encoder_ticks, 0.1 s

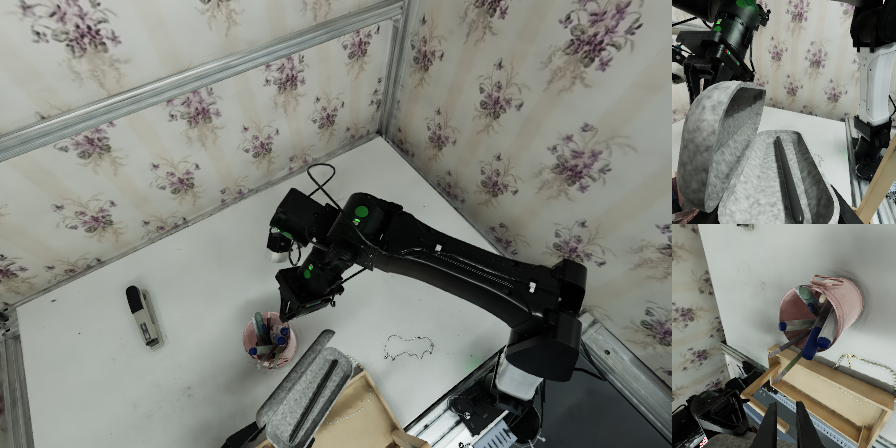R joints 32 110 108 -70 -34 36, 314 -8 227, -4 62 -78, 0 -78 -62, 14. L joints -32 43 11 33 40 -3, 170 69 223, 31 -95 1, -95 -31 4, 65. Camera 151 1 757, 44 -28 -86, -54 -84 0
2413,3295,3276,1256,1658,2458,14,1684,2542,2171,2426,2500,2009,65

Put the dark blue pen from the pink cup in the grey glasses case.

2456,3347,3333,1246,1802,2371,13,1684,2542,2171,2426,2500,2009,25
